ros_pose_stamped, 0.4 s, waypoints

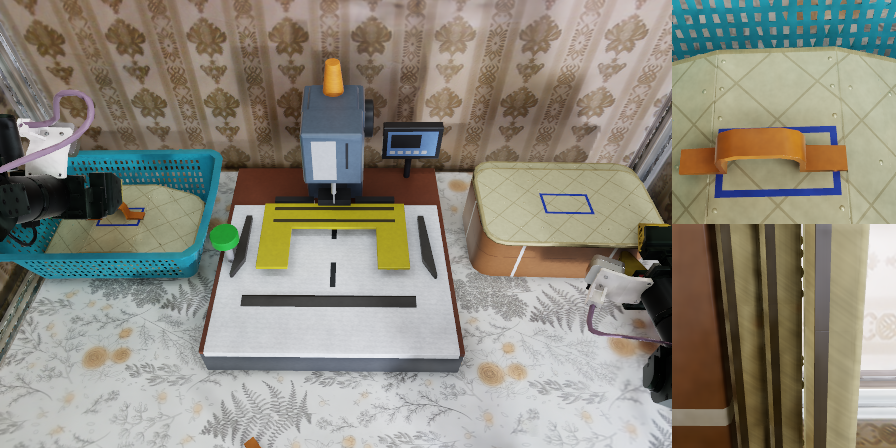R 487 -441 114, 100 0 -5, 5 -1 100, 60. L 523 403 189, 76 1 -65, 1 -100 0, 77. Camera 8 -4 704, 66 3 -75, 2 -100 -2
right_pose: {position: {x: 0.4873, y: -0.4410, z: 0.1141}, orientation: {x: 0.513, y: 0.511, z: 0.490, w: 0.486}}
right_gripper: {position: 0.0599}
left_pose: {position: {x: 0.5233, y: 0.4028, z: 0.1887}, orientation: {x: -0.907, y: -0.003, z: -0.420, w: 0.003}}
left_gripper: {position: 0.0775}

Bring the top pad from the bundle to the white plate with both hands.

right_pose: {position: {x: 0.4883, y: -0.4419, z: 0.1161}, orientation: {x: 0.515, y: 0.506, z: 0.487, w: 0.492}}
right_gripper: {position: 0.0345}
left_pose: {position: {x: 0.5233, y: 0.4028, z: 0.1887}, orientation: {x: -0.908, y: -0.003, z: -0.418, w: 0.003}}
left_gripper: {position: 0.0779}
